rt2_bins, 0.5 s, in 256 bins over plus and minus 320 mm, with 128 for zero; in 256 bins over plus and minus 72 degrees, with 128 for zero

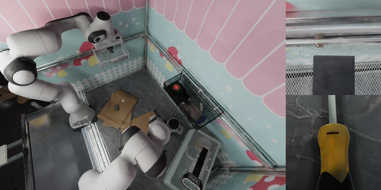R 596 -147 18, 22 13 -97, 51 -86 0, 59. L 401 504 452, 2 29 -96, 100 -7 0, 26. Camera 232 -302 1087, 25 44 -86, 87 -49 0

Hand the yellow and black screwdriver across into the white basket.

0 128 128 128 128 128 128 255 128 133 106 128 128 127 255
